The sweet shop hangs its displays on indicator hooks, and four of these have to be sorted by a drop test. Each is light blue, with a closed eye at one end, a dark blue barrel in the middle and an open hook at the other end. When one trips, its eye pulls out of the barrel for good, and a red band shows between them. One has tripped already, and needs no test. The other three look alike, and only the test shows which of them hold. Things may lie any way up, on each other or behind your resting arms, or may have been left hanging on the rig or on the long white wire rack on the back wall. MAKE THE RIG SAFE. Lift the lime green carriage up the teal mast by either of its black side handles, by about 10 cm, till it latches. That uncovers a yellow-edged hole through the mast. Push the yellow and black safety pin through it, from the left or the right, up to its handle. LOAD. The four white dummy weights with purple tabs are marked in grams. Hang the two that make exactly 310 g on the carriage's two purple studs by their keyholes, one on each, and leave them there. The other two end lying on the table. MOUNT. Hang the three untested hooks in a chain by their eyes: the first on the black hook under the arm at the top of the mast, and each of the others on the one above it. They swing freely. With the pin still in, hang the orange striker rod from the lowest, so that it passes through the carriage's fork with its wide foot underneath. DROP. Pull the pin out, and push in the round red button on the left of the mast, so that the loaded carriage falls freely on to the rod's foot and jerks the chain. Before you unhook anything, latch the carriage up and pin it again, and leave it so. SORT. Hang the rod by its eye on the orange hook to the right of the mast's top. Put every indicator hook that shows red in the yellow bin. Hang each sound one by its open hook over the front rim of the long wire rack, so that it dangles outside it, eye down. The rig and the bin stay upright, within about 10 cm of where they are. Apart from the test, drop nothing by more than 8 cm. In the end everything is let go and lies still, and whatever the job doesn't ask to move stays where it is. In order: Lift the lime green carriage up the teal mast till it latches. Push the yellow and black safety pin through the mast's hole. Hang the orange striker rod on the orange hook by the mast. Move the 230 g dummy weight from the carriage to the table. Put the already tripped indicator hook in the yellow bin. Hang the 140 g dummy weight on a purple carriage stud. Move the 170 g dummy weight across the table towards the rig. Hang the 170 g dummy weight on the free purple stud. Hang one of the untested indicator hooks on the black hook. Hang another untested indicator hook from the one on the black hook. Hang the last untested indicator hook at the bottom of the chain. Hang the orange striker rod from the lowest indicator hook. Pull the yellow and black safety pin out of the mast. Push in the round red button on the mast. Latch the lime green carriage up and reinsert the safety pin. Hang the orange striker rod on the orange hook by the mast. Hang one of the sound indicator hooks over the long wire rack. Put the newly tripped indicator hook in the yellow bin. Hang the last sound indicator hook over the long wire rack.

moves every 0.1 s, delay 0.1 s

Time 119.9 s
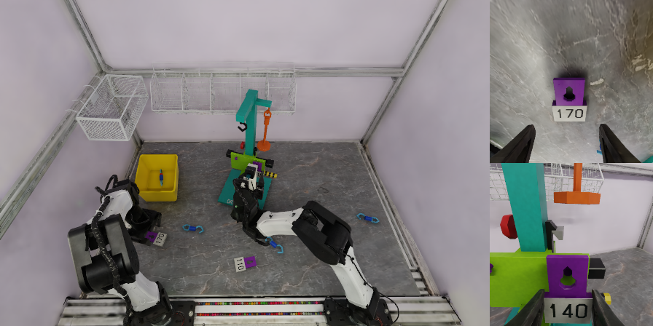C551 R515676385531498595595499469046 L420709336514599498527498596068

R502504508
R501504506
R500505504
R499504501
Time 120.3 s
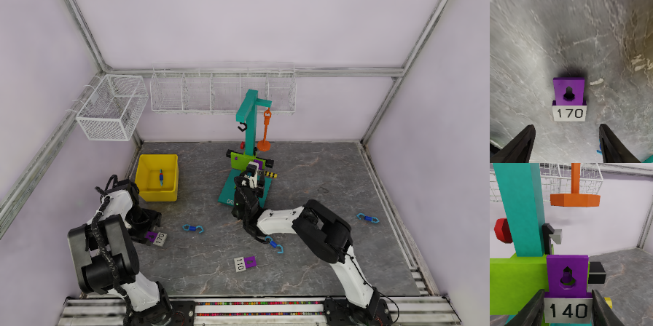C551 R516676387532498595595499468046 L420709336514599498527498596068

R499504501
R499504501
R499504501
R499504501
R500504501
R500503500
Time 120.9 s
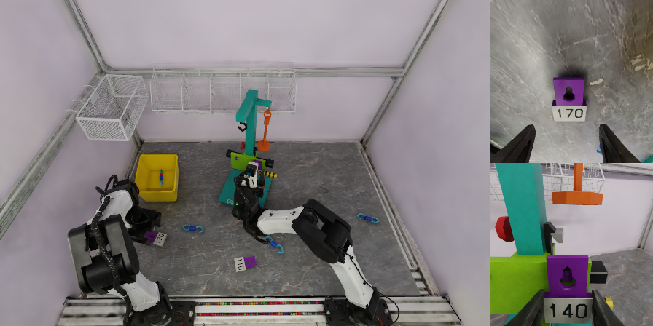C551 R516676387531498595595498469046 L420709336514599498527498596068

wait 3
R501500501
R501500502
R501500502
R501500503
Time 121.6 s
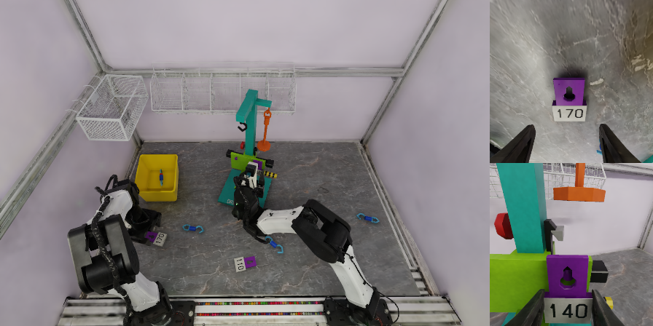C551 R516677387531499595595497469046 L420709336514599498527498596068

R500500503
R500500503
R500499502
hold
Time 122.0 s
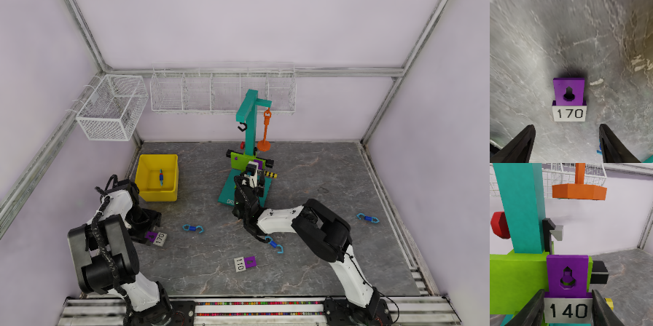C551 R516677388531499595595497469046 L420709336514599498527498596068

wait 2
R500499502
R500498504501499502490
R501499505
R501500505
R500500505
